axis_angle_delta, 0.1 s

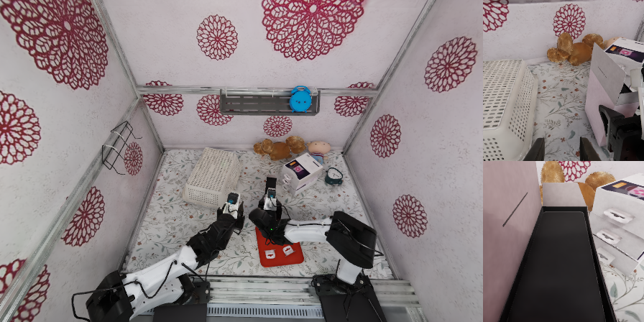R 332 -65 123, 93 -18 -31, -19 -98 1, 50. L 264 82 227, 89 -37 -27, -39 -92 -1, 30. Camera -119 87 937, 65 -3 -76, -5 -100 0

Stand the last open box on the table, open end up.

right position: 0.0 -0.4 -0.3; rotation: -0.47 -0.61 -0.64 2.3; gripper: 4.3
left gripper: 3.0
